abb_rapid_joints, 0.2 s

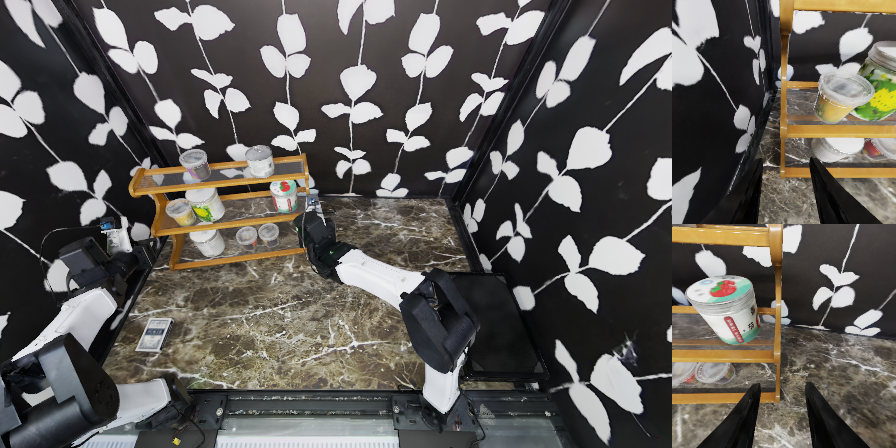R joints 45 108 78 2 30 14, 450 0 198, 90 14 -41, 16 -99 1, 47. L joints 33 77 44 6 22 9, 371 474 190, 89 14 -42, 17 -98 3, 48. Camera -54 -59 797, 64 -1 -77, 0 -100 1
T_ROB_R: MoveAbsJ [45.2,108.3,77.8,2.1,30.0,14.2], vmax, fine, tool0;
T_ROB_R: g_MoveTo 47.0;
T_ROB_L: MoveAbsJ [33.1,77.1,43.9,6.4,21.7,9.3], vmax, fine, tool0;
T_ROB_L: g_MoveTo 48.0;

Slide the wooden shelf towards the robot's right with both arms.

T_ROB_R: MoveAbsJ [45.8,110.4,80.9,1.5,30.6,14.1], vmax, fine, tool0;
T_ROB_R: g_MoveTo 46.5;
T_ROB_L: MoveAbsJ [32.8,78.0,45.8,7.2,21.8,9.8], vmax, fine, tool0;
T_ROB_L: g_MoveTo 47.8;
